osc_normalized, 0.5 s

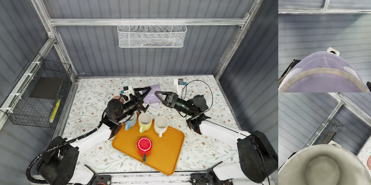R 326 -33 316, 42 89 19, 57 -9 -82, 88. L 323 6 314, 52 -84 15, -6 14 99, 97. Camera -118 60 882, 63 -1 -78, -2 -100 -1

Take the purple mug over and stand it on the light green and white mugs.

[0.002, 0.003, -0.006, -0.014, 0.004, 0.010, 0.03, -0.023, 0.031, 0.000, -0.003, 0.005, -0.004, -1.00]
